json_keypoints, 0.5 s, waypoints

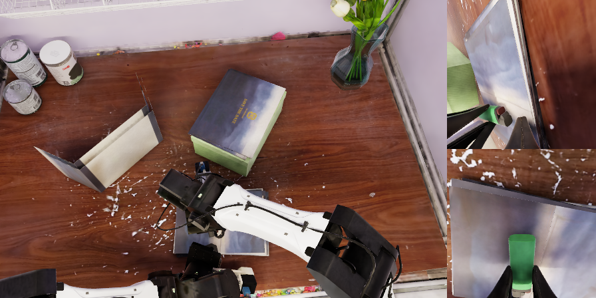R 234 40 40, 17 4 -98, 18 -98 -1, 23. L 168 37 25, 67 -23 -71, -67 22 -71, 0. Camera 9 -6 874, 43 2 -90, 1 -100 -2
{"right": {"points": [213.6, 35.6, 157.7, 229.9, 61.4, 39.7, 237.7, 18.9, 39.4]}, "left": {"points": [87.2, 64.6, 110.3, 160.8, 39.6, 18.3, 174.2, 35.3, 32.4]}}

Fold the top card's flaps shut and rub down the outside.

{"right": {"points": [216.5, -6.6, 151.5, 232.4, -2.4, 32.2, 236.0, -22.0, 33.7]}, "left": {"points": [86.2, 78.8, 97.9, 158.4, 65.6, 2.5, 172.2, 59.8, 15.8]}}
